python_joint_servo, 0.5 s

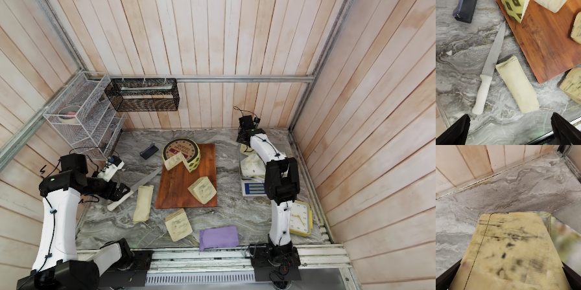R joints 11 119 100 -37 22 29, 529 -265 138, 58 -26 -77, -42 -91 0, 87. L joints 21 63 68 -73 21 42, 232 327 218, 44 -22 -87, -43 -90 1, 94. Camera -114 -66 890, 63 -2 -77, -2 -100 0
right.servo_j([0.198, 2.070, 1.748, -0.646, 0.388, 0.509])
right.gripper.move(0.087)
left.servo_j([0.365, 1.098, 1.187, -1.282, 0.367, 0.734])
left.gripper.move(0.094)

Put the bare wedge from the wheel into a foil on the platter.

right.servo_j([0.183, 2.086, 1.751, -0.637, 0.362, 0.490])
right.gripper.move(0.095)
left.gripper.move(0.095)
